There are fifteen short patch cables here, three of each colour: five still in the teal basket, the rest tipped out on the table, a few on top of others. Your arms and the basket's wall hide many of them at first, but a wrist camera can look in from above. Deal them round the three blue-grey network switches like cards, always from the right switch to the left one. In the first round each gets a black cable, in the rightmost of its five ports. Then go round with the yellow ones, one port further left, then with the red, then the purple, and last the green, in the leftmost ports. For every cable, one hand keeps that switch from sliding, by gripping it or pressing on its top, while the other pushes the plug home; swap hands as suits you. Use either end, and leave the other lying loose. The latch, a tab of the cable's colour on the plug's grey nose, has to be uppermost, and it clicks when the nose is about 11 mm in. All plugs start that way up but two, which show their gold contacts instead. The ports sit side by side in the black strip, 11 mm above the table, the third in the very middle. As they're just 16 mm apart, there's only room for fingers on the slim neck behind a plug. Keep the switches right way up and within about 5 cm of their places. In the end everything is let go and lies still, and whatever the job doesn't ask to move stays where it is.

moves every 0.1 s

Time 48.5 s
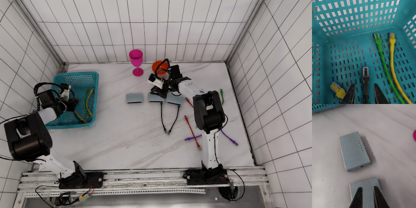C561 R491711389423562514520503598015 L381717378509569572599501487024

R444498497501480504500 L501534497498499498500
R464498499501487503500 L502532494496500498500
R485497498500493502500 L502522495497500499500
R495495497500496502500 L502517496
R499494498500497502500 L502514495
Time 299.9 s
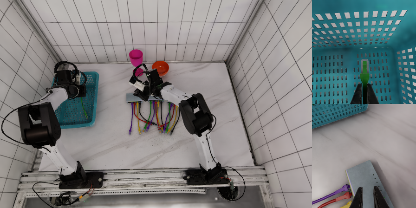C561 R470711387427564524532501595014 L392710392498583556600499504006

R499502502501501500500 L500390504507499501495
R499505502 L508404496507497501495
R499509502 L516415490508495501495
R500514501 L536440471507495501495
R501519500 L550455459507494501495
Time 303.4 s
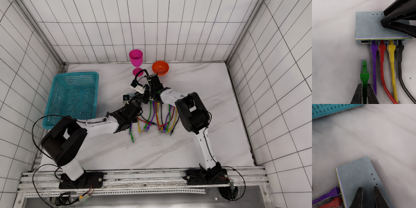C561 R469720388424560525532500595015 L462720360494576565600502507006

R504513496497501497500 L499497500
R504513496497501497500 L499498500
R504513496497501497500
R504513496497501496500
R504513496497501496500
R504513496497501496500
R504513496497501496500
R504513496497501496500 L501500502
R504513496497501496500 L502501504501501500495
R504513496497501496500 L502504509
R504513496497501496500 L503508514
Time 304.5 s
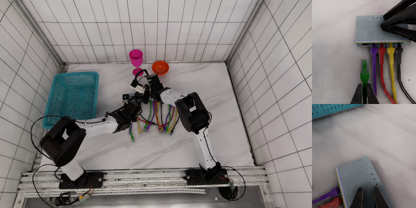C561 R469720388424560525532500595015 L461719361495575566600501507006

R504513496497501496500 L502513517
R504513496497501497500 L503518518
R504513496497501497500 L505515516
R504513496497501496500 L507511514499501499495
R504513496497501496500 L508506511
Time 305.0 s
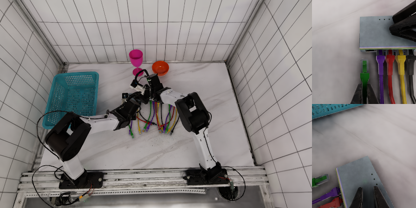C561 R469720388424560525532500595015 L460724365493575565600502508006

R504513496497501496500 L508505508
R504513496497501496500 L507505505
R504513496497501496500 L507506504
R504513496497501496500 L507506504
R504513496496501496500 L507506504
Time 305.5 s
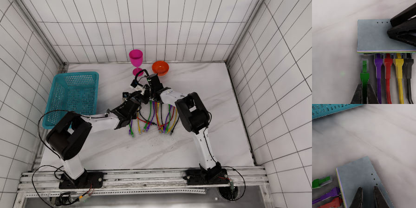C561 R469720388424560525532500595015 L460724367494575565600502508006

R504513496497501496500 L505505503
R504513496497501496500 L503503501
R504512496497501497500 L502501501
R504513496496501496500
R504513496497501496500
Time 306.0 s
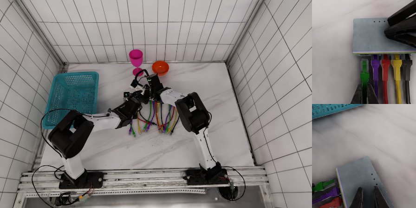C561 R469720388424560525532500595015 L461725367495576565600501507006

R504513496497501496500
R504512496497501496500
R504513496497501496500
R504513496497501496500 L500500500
R504513496497501496500 L500500502
R504513496497501496500 L500501504
R504513496497501496500 L500501505
R504513496496501496500 L499501505
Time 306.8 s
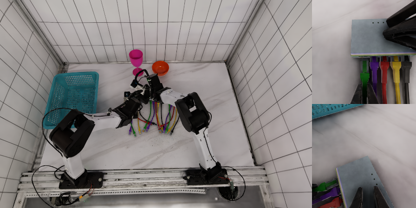C561 R469720388424560525532500595015 L462725368495576565600501507006

R504513496497501496500 L498500505
R504513496497501496500 L498500504
R504512496497501497500 L498500502
R504513496497501496500
R504513496497501496500
R504513496497501496500
R504513496497501496500
R504513496497501496500
R504513496497501496500
R504513496496501496500
R504513496496501496500
R504513496497501496500
R504512496497501497500
R504512496497501497500
R504513496497501496500
R504513496497501496500
R504513496497501496500 L500500501
R504513496497501496500
R504513496497501496500 L500500504
R504513496497501496500 L500500506
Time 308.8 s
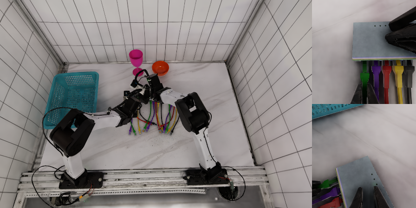C561 R469720388424560525532500595015 L461725370494576565600501507006

R504513496497501496500 L500500508
R504513496497501496500 L500500509
R504513496496501496500 L500499508
R504513496497501496500 L500499507
R504513496497501496500 L500499506
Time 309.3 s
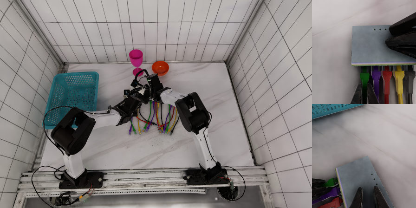C561 R469720388424560525532500595015 L461726371495576565600501507006

R504512496497501497500 L500499505
R504513496496501496500 L500499504
R504513496497501496500 L500499502
R504513496497501496500 L500499502
R504512496497501496500 L500499502
R504513496496501496500 L500499502
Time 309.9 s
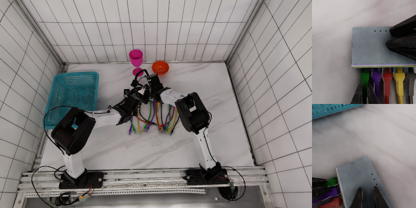C561 R469720388424560525532500595015 L461725372495576565600501507006

R504513496497501496500 L500499502
R504513496497501496500 L500499502
R504512496497501497500 L500499502
R504513496497501496500 L500499502
R504513496497501496500 L500499502
R504513496497501496500 L500499502
R504513496497501496500 L500500501501500500514
R504513496496501496500 L500501499501500500506
R504513496496501496500
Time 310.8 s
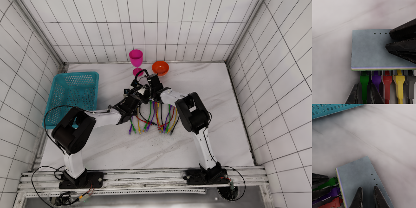C561 R469720388424560525532500595015 L461725373495575565600501507013

R504513496496501496500 L499501496
R504505496498501497500 L499496496501500500500
R503498497499501498500 L499490496502500500500
R503477498502501500500 L501473497505500497500
R502457499505501502500 L503456499508500495500
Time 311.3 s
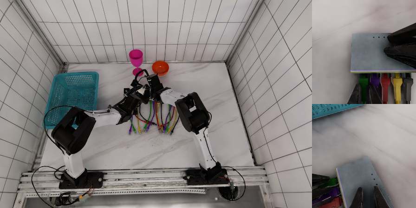C561 R469720388424560526532500595015 L462723374496574567600499507012

R501434500509501504500 L503445490507505496500
R500411503513501506500 L502443479504509498500
R505399506515504507500 L501450454497517504519
R512393506516508508500 L500460433490523509519
R536411496511515504509 L504462423489526511525
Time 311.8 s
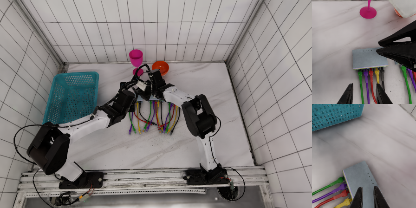C561 R473705387427560533537495593017 L464698367507568573600496494033

R557433484504520500509 L506460424491527510515
R576450476498525497511 L505470441493521507513
R585455475496528496507 L504480456495515505506
R586456473496529496511 L502493473495509503500
R586457470496529497508 L500499482496506502500
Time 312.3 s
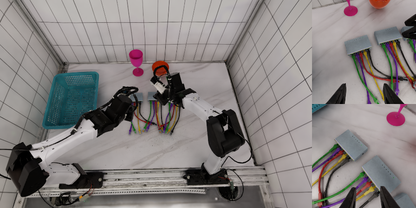C561 R504698376447571546564499577034 L466687352517571568597501474050

R584460469495528497511 L500499487497504501500
R584463468495528498507 L501497489498503500500
R574464474497525499509 L501496489499503499500
R565465477499522500505 L502495490499503499500
R543467486503515501500 L502495492
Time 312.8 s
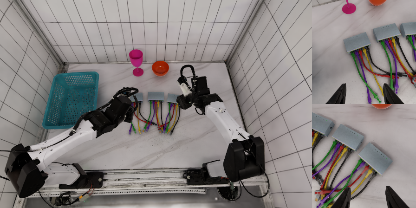C561 R536691366469580552587501550048 L466686350518572567596502472050

R526469492505509502500 L501498494
R510472497507504502500 L500501497
R502473500508501502500 L500501498
R499471502510500503500
R498470503510500503500
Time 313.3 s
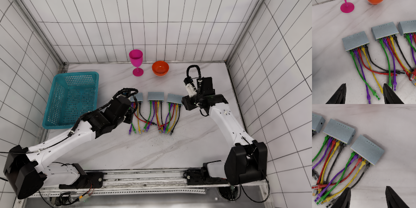C561 R541691364473582551590502545048 L467686348519572566596501471050

R498470503510500503500
R498470503511500503500
R498472503510499502500
R498478504508499502500
R498488505505499502500
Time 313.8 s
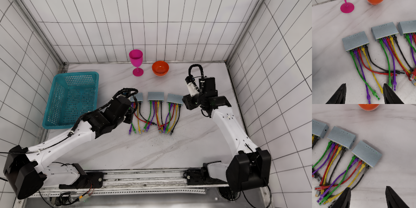C561 R541686364472578557590500544048 L467686348519572566596501471050

R498493505503499501500
R498495504
R499496503
R499497502
R500498501
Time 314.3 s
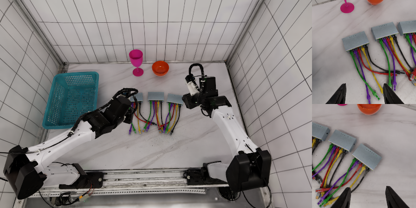C561 R540684365471576558589500545048 L467686348519572566596501471050

hold
hold
hold
hold
hold
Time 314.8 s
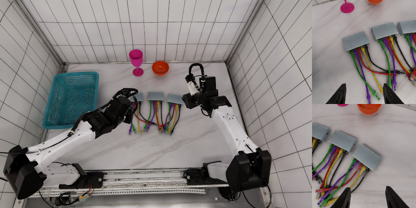C561 R540684365471576558589500545048 L467686348519572566596501471050

hold
hold
hold
hold
hold
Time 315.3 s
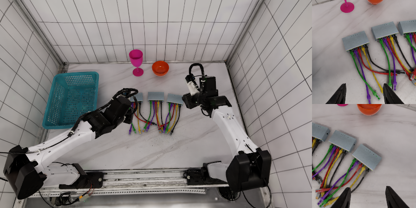C561 R540684365471576558589500545048 L467686348519572566596501471050

hold
hold
hold
hold
hold
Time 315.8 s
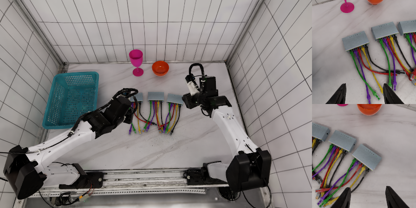C561 R540684365471576558589500545048 L467686348519572566596501471050

done
